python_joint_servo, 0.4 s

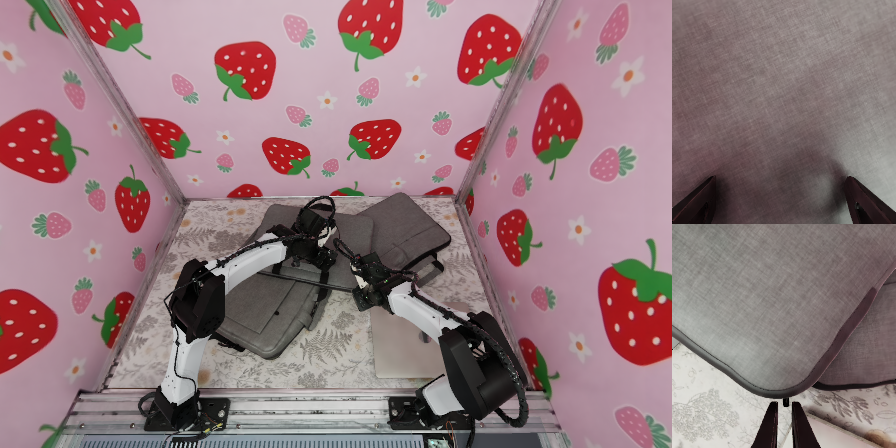R joints 28 85 47 -27 1 2, 299 -158 55, 40 18 -90, 42 -91 0, 12. L joints -38 126 104 -40 1 -1, 427 -27 79, 37 -31 -88, -61 -79 2, 89. Camera -92 -88 879, 63 1 -78, 0 -100 -2
right.servo_j([0.482, 1.485, 0.826, -0.467, 0.023, 0.032])
right.gripper.move(0.012)
left.servo_j([-0.661, 2.203, 1.823, -0.691, 0.015, -0.011])
left.gripper.move(0.089)

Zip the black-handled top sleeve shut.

right.servo_j([0.633, 1.556, 0.903, -0.525, 0.223, 0.506])
right.gripper.move(0.008)
left.servo_j([-0.659, 2.210, 1.808, -0.705, 0.015, -0.012])
left.gripper.move(0.090)
